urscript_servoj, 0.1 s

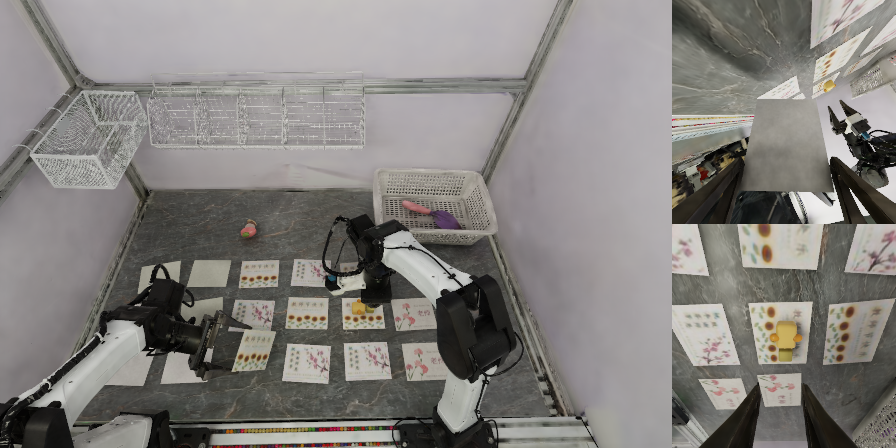R joints 25 104 81 -68 1 -64, 299 -162 91, 0 -1 -100, 100 0 0, 40. L joints -5 67 35 -49 58 -69, 166 144 119, -1 -85 -53, 86 -28 43, 88. Camera -109 -56 883, 63 -2 -78, -2 -100 1
servoj([0.4443, 1.8133, 1.4176, -1.1881, 0.0152, -1.1256]) # right
rq_move(143) # right
servoj([-0.0921, 1.1710, 0.6124, -0.8562, 1.0062, -1.2102]) # left
rq_move(11) # left

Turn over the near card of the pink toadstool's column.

rq_move(142) # right
servoj([-0.1264, 1.1969, 0.5448, -0.6876, 1.0089, -1.8364]) # left
rq_move(18) # left
